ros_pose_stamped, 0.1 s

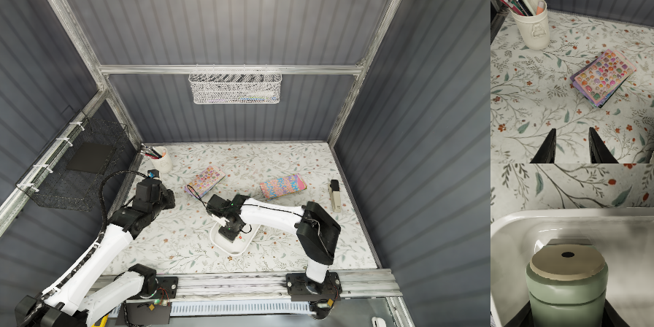R 179 1 76, 10 12 -99, 83 -56 1, 52. L 294 253 184, 76 1 -65, 10 -99 10, 29. Camera -126 -47 876, 64 -1 -77, -2 -100 0
right_pose: {position: {x: 0.1790, y: 0.0011, z: 0.0756}, orientation: {x: -0.880, y: -0.468, z: -0.071, w: 0.033}}
right_gripper: {position: 0.0517}
left_pose: {position: {x: 0.2944, y: 0.2527, z: 0.1841}, orientation: {x: 0.906, y: 0.067, z: 0.417, w: 0.024}}
left_gripper: {position: 0.0293}

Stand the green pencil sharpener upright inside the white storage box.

right_pose: {position: {x: 0.1812, y: 0.0016, z: 0.0673}, orientation: {x: -0.877, y: -0.474, z: -0.071, w: 0.036}}
right_gripper: {position: 0.0380}
left_pose: {position: {x: 0.2943, y: 0.2527, z: 0.1839}, orientation: {x: 0.906, y: 0.067, z: 0.416, w: 0.023}}
left_gripper: {position: 0.0301}
